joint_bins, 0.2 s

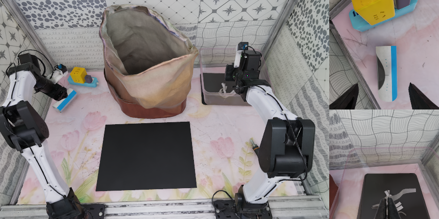R joints -3 98 75 -4 2 1, 521 -332 222, 87 -7 -49, -8 -100 0, 2. L joints 19 132 123 -58 8 51, 514 466 108, 38 -1 -92, -49 -85 -19, 74. Camera -88 -40 850, 54 1 -84, -3 -100 -3

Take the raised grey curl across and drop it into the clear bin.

128 128 128 128 128 128 0 128 128 129 127 128 128 218
